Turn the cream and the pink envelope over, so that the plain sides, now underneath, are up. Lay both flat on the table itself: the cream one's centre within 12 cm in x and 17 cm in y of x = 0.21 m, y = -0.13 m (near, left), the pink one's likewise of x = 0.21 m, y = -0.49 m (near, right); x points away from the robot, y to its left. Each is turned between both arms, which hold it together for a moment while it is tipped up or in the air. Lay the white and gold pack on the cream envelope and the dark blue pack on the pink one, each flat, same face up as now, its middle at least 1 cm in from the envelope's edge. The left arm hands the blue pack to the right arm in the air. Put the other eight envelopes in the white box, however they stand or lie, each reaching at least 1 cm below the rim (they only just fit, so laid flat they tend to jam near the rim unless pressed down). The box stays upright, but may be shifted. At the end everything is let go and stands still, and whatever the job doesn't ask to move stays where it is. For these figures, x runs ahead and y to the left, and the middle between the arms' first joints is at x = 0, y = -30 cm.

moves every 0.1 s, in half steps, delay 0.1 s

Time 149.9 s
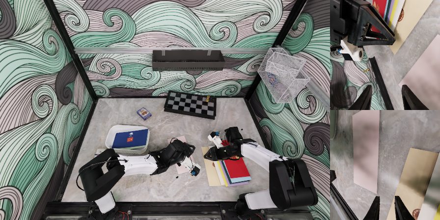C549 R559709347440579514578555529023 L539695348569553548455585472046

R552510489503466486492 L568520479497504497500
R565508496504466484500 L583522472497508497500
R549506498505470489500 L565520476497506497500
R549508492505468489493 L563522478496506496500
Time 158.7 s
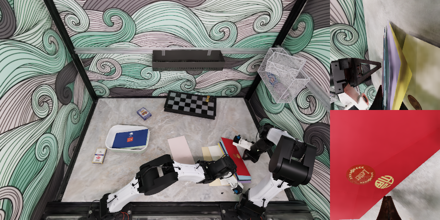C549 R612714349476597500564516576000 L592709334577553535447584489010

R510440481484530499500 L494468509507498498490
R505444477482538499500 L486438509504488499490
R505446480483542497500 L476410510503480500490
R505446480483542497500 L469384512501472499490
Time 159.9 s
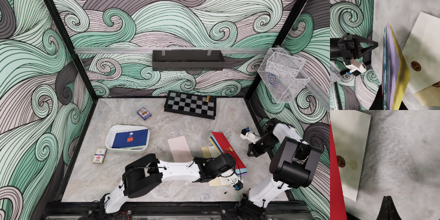C549 R613707348475597498589523540000 L579693335567556549447582477010

R480482483491528494500 L421440541500470494490
R484482490494530494500 L421434544501468490490
R486482492494532494500 L414438542501468490490
R480484492493536493500 L397444542498464493490
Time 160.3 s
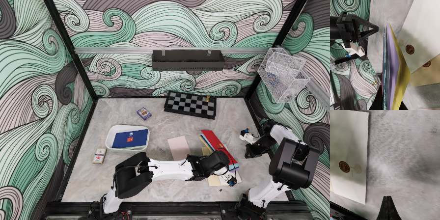C549 R610708347475597496593525528000 L570689338561557554450581471010

R484482493494528494500 L418446538501470493490
R484482493496530493500 L417444539501470493490
R486484495496532493500 L410452538501468493490
R480486492494536494500 L393458541499464496490
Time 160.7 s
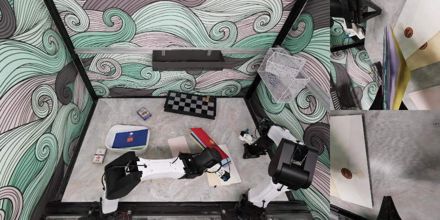C549 R608710346475597496596525515000 L559686342555558560453581464010

R486484495496528493500 L413458538500470494490
R486484495496530493500 L414456537501470493490
R484484496496532493500 L407460535501468493490
R482486496496536493500 L392464537501464496490
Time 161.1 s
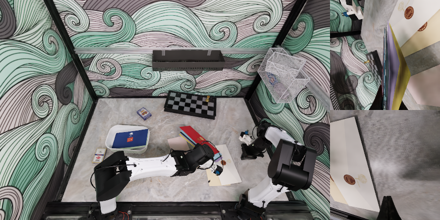C549 R605711346476597496597524499000 L547684346547560565458580457010

R487482496497528494500 L413462532501470496490
R487484496497530494500 L411460531503470494490
R486484497496532493500 L406464531501468496490
R480488495494536494500 L389468534500466497490
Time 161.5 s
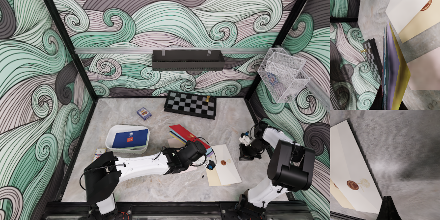C549 R603713345476597496596523487000 L537682349540560569463579452010

R486484497497528494500 L410468530503470497490
R487484496497530494500 L408468528503470497490
R486484497497532494500 L406470525500470497490
R482486496496536493500 L389472531499466499490
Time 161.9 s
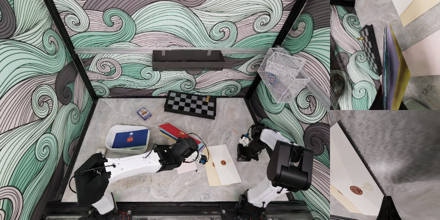C549 R601714345476597496594522473000 L526680353532562572469579447010

R486484497497530494500 L407472527501470499490
R487484499497530494500 L408474522503470497490
R486486500497532494500 L404478521501470499490
R482488499496536493500 L386480526500466500490
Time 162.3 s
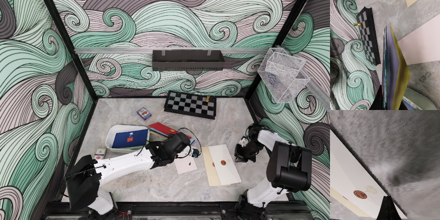C549 R598716344477597495589519458000 L514678357523564574476577441010

R486486497497528494500 L407476521503472500490
R494482500500520494500 L408478520503472500490
R500478500503514494500 L406484520501472501490
R500476500503508494500 L387486524500466500490
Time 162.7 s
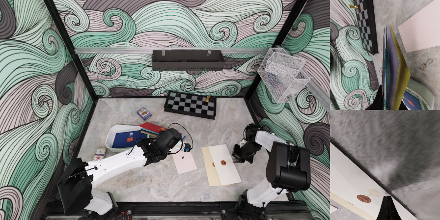C549 R596717344477597495585517450000 L504677360516564575482576438010

R500476500503506494500 L408484517501472499490
R500478500501504496500 L412486513501474499490
R501480499 L410490513500474500490
R501486496 L397494517500470500490
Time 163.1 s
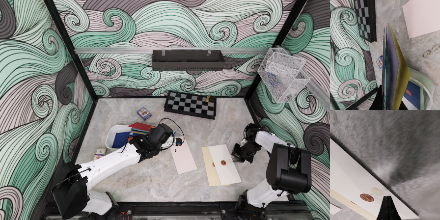C549 R596715344478597498583518447000 L492676364506566575489575435010

R501490499 L414492511500474500490
R501494501 L428492505501480499490
R503496503 L438492504501482499490
L436492505501482499490
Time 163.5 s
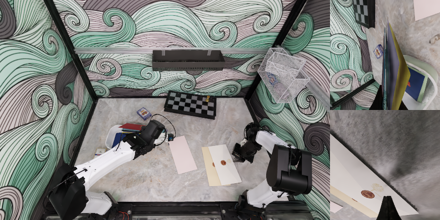C549 R596714344478598497583517447000 L481677367497567574496574433010

L443490504503484500490
L452490501503486500490
L458490498503488500490
L459488499503488500490
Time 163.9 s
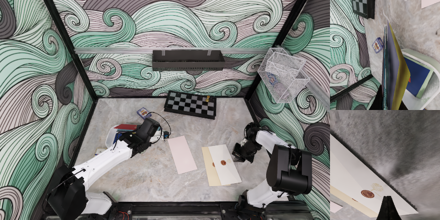C549 R596714344478598497583516447000 L476678369493568573500574432010

L460490498503490500490
L460490498503490500490
L460490498503490500490
L466488495503492500490
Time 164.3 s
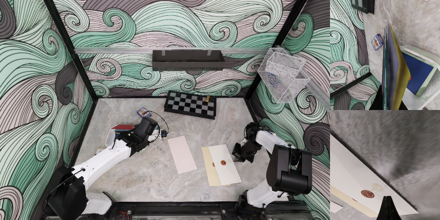C549 R596714344479598497583516447000 L472678370490568572503573432010

L473486493503494500490
L477486492504494501490
L477486492504494501490
L479486493504494501490
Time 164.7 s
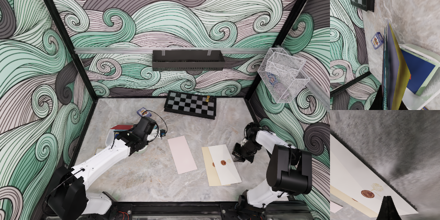C549 R596714344479598497583516447000 L471678370490569572503573431010

L479486493506494500490
L480488495504494501490
L484494496
L490498499
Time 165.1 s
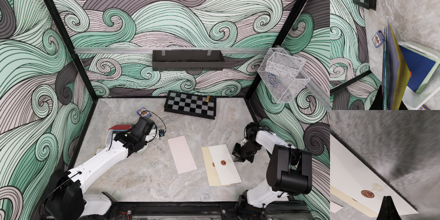C549 R596714344479598497583516447000 L469676369489567573505574433010

L494502500
hold
hold
hold
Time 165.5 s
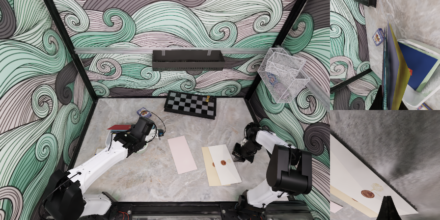C549 R596714344479598497583516447000 L469676369488567573504574433010

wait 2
L489518503498500487490
L477538506498500476490
L473550507500502466490
L485546513502506460490
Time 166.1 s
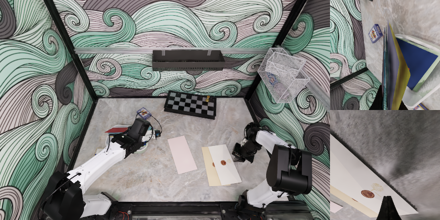C549 R596714344479598497583516447000 L462684368488570570512571431010

L506538517507510462490
L517532520508512469490
L523518522497512483520
L520506525484510493520
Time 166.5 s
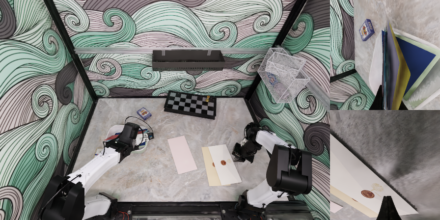C549 R596714344479598497583517447000 L458692368496572569522568430013

L514506520473510502534
L507508510466508506519
L498520487459508510522
L494532469455508512513
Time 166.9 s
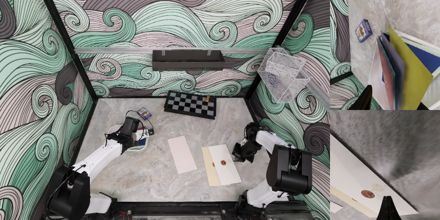C549 R596714344479598497583517447000 L458691372494580560520560423053

L488542446451508513506
L485548429451508513500
L492502434452500498500
L501454442456490482500
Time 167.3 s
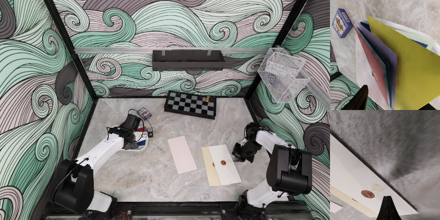C549 R596714344479598497583517447000 L455696364489590542517544412059

L535438458461482471492
L567454459460478467492
L570492454460484472495
L584512454457482472495
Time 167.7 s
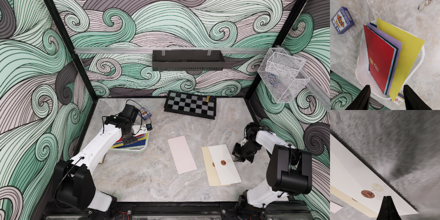C549 R596714344479598497583517447000 L460685364497595532531532410051

L591512458461480471495
L587506470466482472500
L593506473467480471495
L596508473466478469495
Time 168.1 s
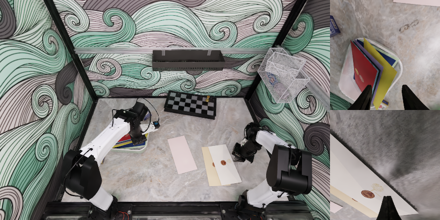C549 R596714344479598497583517447000 L470685362504598521541518411046

L589510475468480472500
L594512475468480469495
L599514476468478469495
L593510479471480472500
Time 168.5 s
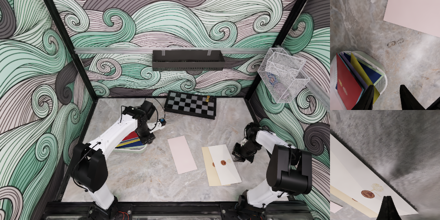C549 R596714344479598497583517447000 L481687360514598512553503415040

L599512479470480471500
L603514480468478469500
L595512483470482471500
L602514484471480469500
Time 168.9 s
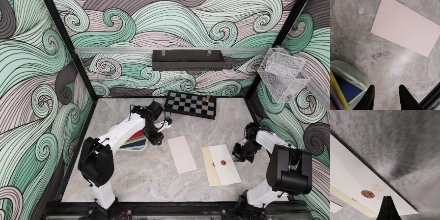C549 R596714344479598497583517447000 L493689359524597503562487422038

L606512486471480466500
L599510487474482469500
L604510487473482468500
L607510487471480466500
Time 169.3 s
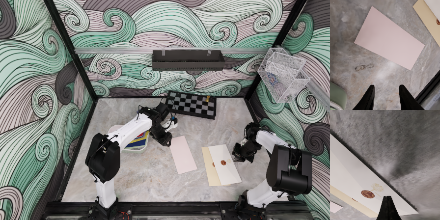C549 R596714344479598497583517447000 L506692357537593496568470433038

L600508489474482469500
L604510487473482468500
L609510489471480466500
L602508490474484469500
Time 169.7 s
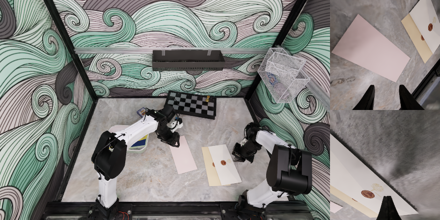C549 R596714344479598497583517447000 L519695357549587492571455446038

L605512490473484468500
L606514489471482466500
L597512489476484468500
L600520486473484468500
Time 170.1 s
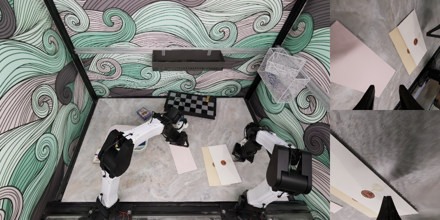C549 R596714344479598497583517447000 L532696357561579491570441459038

L603528483470482468500
L593530485473486471500
L595534483473484471500
L592528486474484469500
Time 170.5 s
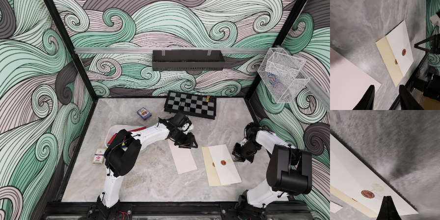C549 R596714344479598497583517447000 L543701356571570490566430474038

L589526486476486471500
L568520488481494476500
L558518486484496479500
L552516487487496482500
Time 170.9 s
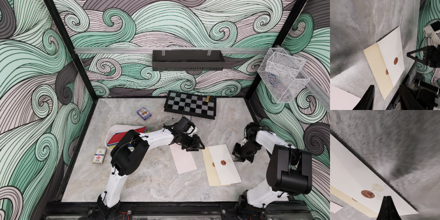C549 R596714344479598497583517447000 L552704356578562492561422486038

L551520482486498483500
L546524478486500486500
L539524480489502489500
L534522480490502490500
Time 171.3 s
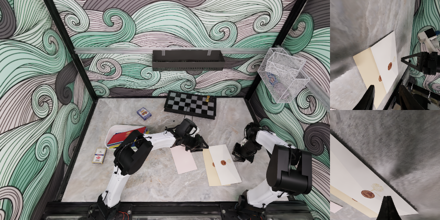C549 R596714344479598497583517447000 L558705357582557494556418493038

L532522481491504489500
L531524480491504492500
L531528480491504492500
L525526477493506493500
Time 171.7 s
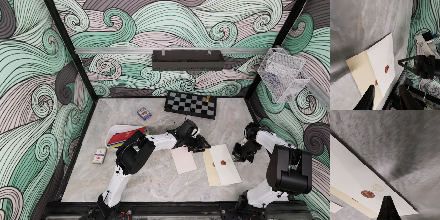C549 R596714344479598497583517447000 L560705357584553495553415497038

L521522478494506494500
L515520479496508496500
L514520480497508497500
L511522480497510500500
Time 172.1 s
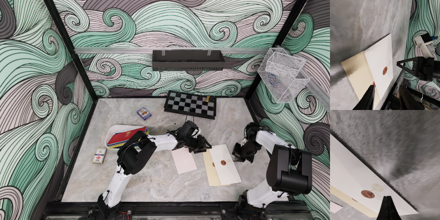C549 R596714344479598497583517447000 L562705357586552496552414498038

L510524479497510500500
L508520480497510500500
L508510486499508499500
L504498493
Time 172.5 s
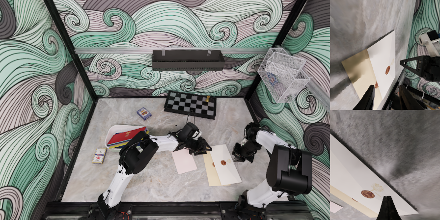C549 R596714344479598497583517447000 L562709355585552492552415499038

L503494500
L503494503
L501494504
L501496504
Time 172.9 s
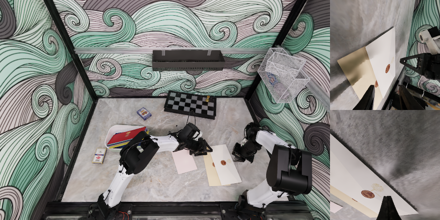C549 R596714344479598497583517447000 L563709354585552491552414498038

L501496504
L501496504
L501496504
L501496504
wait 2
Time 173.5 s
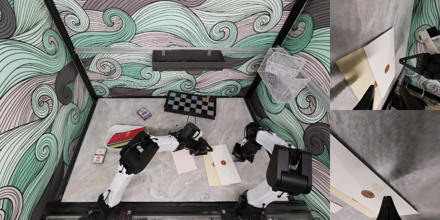C549 R596714344479598497583517447000 L563708354585551491551414497038

hold
hold
R500510500500498500500 L506514503
R500516503 L513522504
R500520503500496500500 L517528505
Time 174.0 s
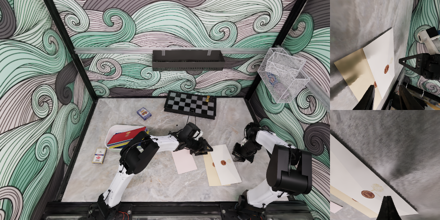C549 R596714345479598497583517447000 L564709355585551491551414497038

R500522500 L517528505
R499518499 L514514503
R499518496 L510510501
R498520493 L507508498
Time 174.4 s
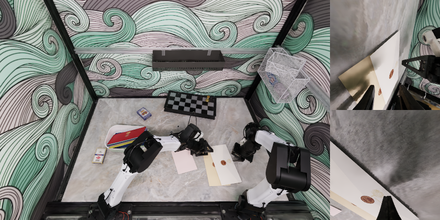C549 R596716346479598498584517448000 L565713355585552490552415498038

R497520492 L506510500
R497522489 L504512499
R497524492 L503510497
R497520492 L503506497
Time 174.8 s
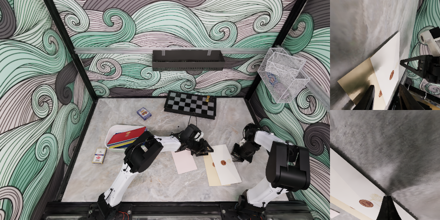C549 R596718346479598498584517448000 L566714355585551490551414497038

R498514493 L503504497
R498510493 L503506497
R497508492 L503506497
R497508492 L503506497
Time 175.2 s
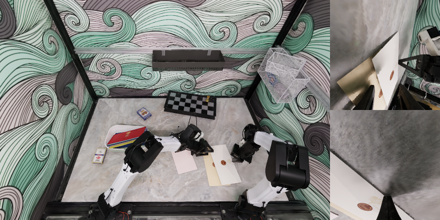C549 R596719346479598498584517448000 L566714355586551491551414497038

R498508490 L500506497
R497508492 L499504499
R497506492 L497504500
R497506492 L497504500
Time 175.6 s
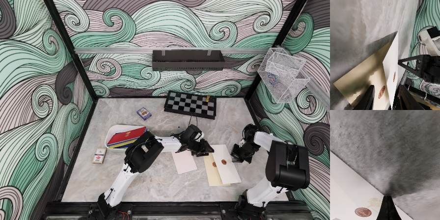C549 R596719346479598498584517448000 L566714355586551491551414497038

R497506492 L497504500
R497506492 L496504499
R497506492 L496504499
R497506492 L496504499
R497506492
R497506492
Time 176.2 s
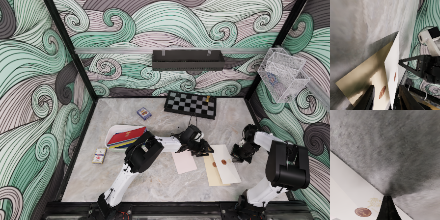C549 R596719346479598498584517448000 L566714355585551491551414497038

R497506492
R497506492
R497506492
R497506492 L513492504
R497506492 L526488505
R497506492 L537486508
R497506492 L544488506
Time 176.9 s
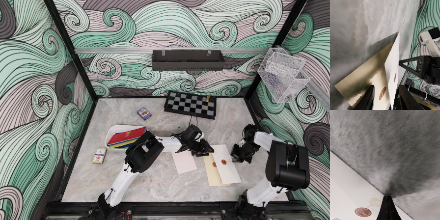C549 R596719346479598498584517448000 L568714356586551491551414497038

R497506492 L540490502
R497506492 L531492502496498501500
R497506492 L520486503492496503491
R497506492 L514476505487496502491
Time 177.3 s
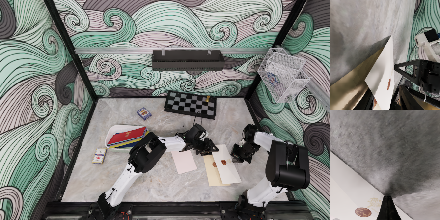C549 R596719346479598498584517448000 L573713356586551491551414497036

R497500492 L511466505484496502480
R497494492 L511460503480496500484
R510466493 L507466501482496499477
R521440495 L506470500484498496484
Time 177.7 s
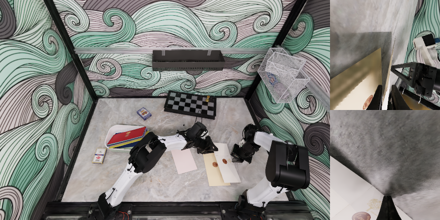C549 R596719346479598498584517449000 L574710357585552490552415506003

R524428498 L506476497489500497500
R527410504511488491514 L501484496492500500500
R523398500520478483509 L501486496492502500500
R515414496518478484505 L501486496494502500500
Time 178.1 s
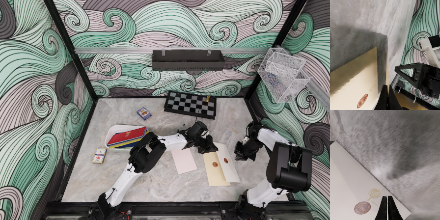C549 R599710346481598499587516453011 L575709357586550489551414508001

R493428487521478481504 L491460497497496511499
R469446478520476480507 L482434499500490523499
R456456474518476481500 L476424502502488527499
R452458472520478480507 L451418505506484531499
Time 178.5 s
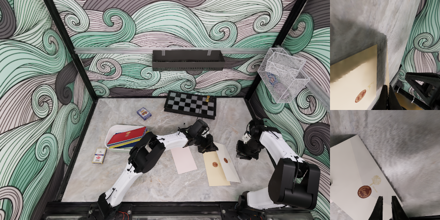C549 R597702344488599506593513465014 L574706357583555489556418513001

R453462474520482480507 L432418504510484532499
R456468474520486480500 L424430501510486532499
R456464477522488480508 L418432504512486534499
R456464477525490480508 L415436504512486537499
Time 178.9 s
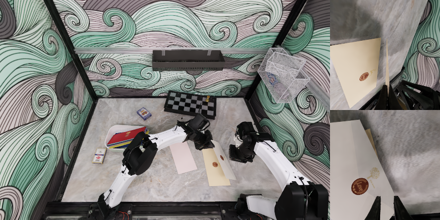C549 R586697338497599516598506483024 L565696356572569494569430517001

R459466479524490481500 L414440508513486535499
R460464478524492481508 L407438510513486535499
R462464479525494480508 L400436511512484537499
R463466481525494480500 L405438511512486537499
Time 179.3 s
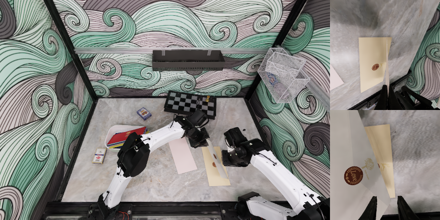C549 R576694333503597525600498499035 L554690356559581500579442520001

R463464481527494481500 L401436510512486537499
R463462481529496481500 L397438506512486539499
R464460485529496484500 L398442504510486538499
R459452485534496483500 L421454504510490527499
